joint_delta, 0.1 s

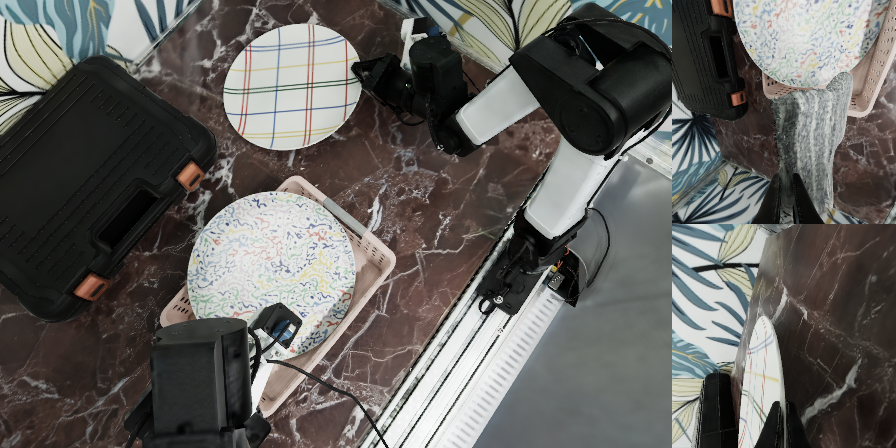R joints -17 103 26 53 -8 64, 404 -392 49, 91 -10 -40, -41 -34 -85, 4. L joints -49 85 97 -84 -20 44, 239 118 266, 43 0 -90, -90 2 -43, 10. Camera 145 8 755, 17 -21 -96, -80 -60 -1

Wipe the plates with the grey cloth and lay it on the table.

R506518501538557496496 L500500500500500500490
